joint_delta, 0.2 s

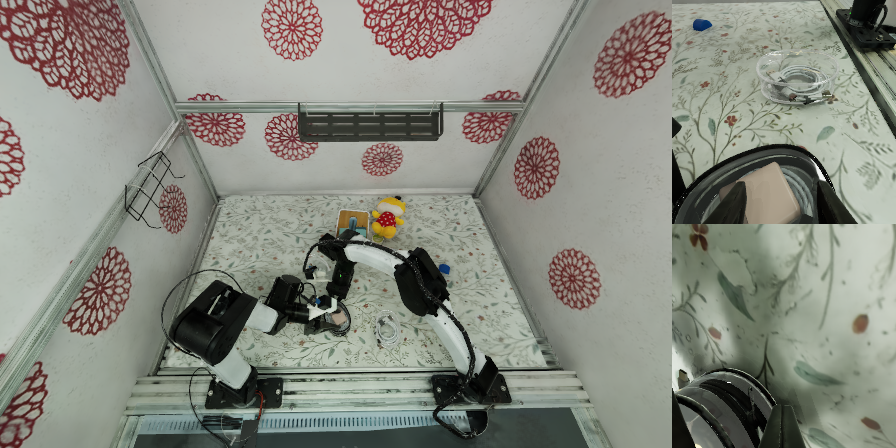R joints 46 141 115 -73 -26 -27, 258 60 15, -38 22 -90, 86 -28 -43, 0. L joints -26 95 19 29 57 41, 186 58 46, -2 -92 -39, -100 3 0, 44. Camera -134 62 879, 64 -1 -77, -2 -100 0

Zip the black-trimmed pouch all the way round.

R515496493489444506501 L498515487459463501501
